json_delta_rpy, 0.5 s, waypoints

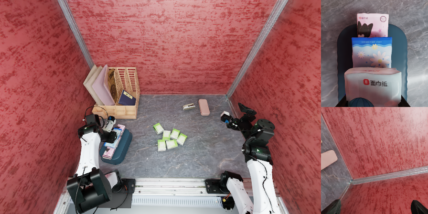R 300 -332 340, 99 6 -11, 13 -29 95, 82. L 243 359 143, 39 -10 -92, -23 -97 1, 45. Camera -120 59 879, 63 0 -77, 1 -100 0

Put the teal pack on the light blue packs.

{"right": {"position": {"x": 0.0, "y": 0.1, "z": -0.1}, "rotation": {"roll": 0.1, "pitch": 0.0, "yaw": 0.0}}, "left": {"position": {"x": 0.0, "y": 0.5, "z": 10.8}, "rotation": {"roll": 0.0, "pitch": 0.0, "yaw": 0.5}, "grip": 0.76}}
